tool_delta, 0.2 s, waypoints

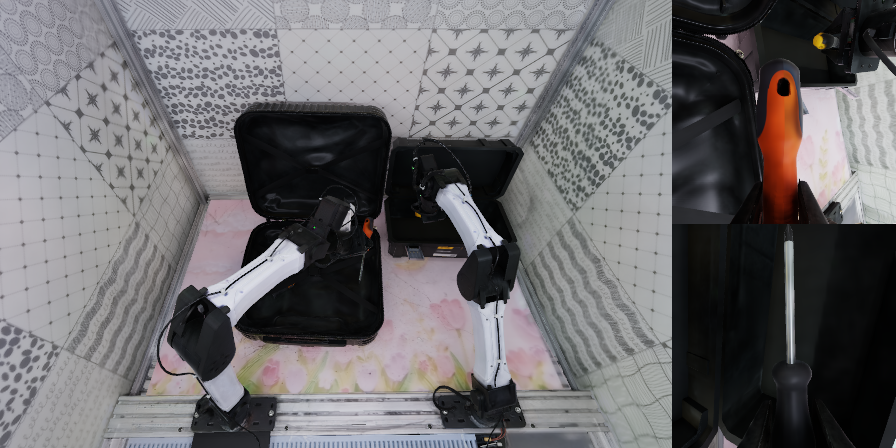R 302 732 633, 27 88 38, 12 36 -92, 27. L 78 664 461, 65 65 39, 75 -64 -18, 21. Camera 895, 0 78 62, 100 0 0

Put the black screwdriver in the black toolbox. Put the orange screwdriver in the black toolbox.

R470500585504499502473 L500500500500500500479
